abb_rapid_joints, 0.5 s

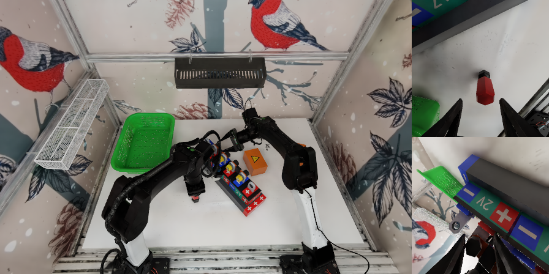R joints 18 140 126 -54 -57 69, 467 -10 125, -6 85 -51, -68 -42 -61, 42. L joints -36 100 79 -65 0 39, 271 112 102, 5 -2 -100, -96 -26 -4, 58. Camera -111 72 887, 64 -1 -77, -2 -100 0
T_ROB_R: MoveAbsJ [18.4,139.7,125.8,-54.2,-56.8,69.2], vmax, fine, tool0;
T_ROB_R: g_MoveTo 42.2;
T_ROB_L: MoveAbsJ [-35.7,99.8,79.0,-65.1,0.0,39.3], vmax, fine, tool0;
T_ROB_L: g_MoveTo 58.0;

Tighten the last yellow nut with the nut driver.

T_ROB_R: MoveAbsJ [19.1,138.2,124.9,-52.4,-57.5,69.6], vmax, fine, tool0;
T_ROB_R: g_MoveTo 0.0;
T_ROB_L: MoveAbsJ [-29.6,88.3,72.4,-52.7,8.9,39.7], vmax, fine, tool0;
T_ROB_L: g_MoveTo 58.4;
